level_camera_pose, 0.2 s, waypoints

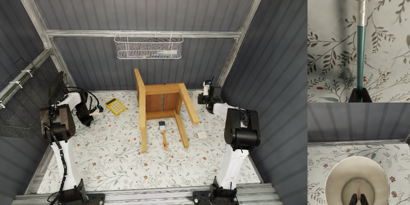R 334 665 694, -1 49 87, 100 0 1, 6. L -407 775 530, -4 100 -7, 67 -2 -74, 5. Camera 805, 1 73 68, 100 -2 0
R583666424499549587600500501006 L398694382496600493567498426005

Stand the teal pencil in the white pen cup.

R583666424499549587600500501000 L398689383495600496567500425000
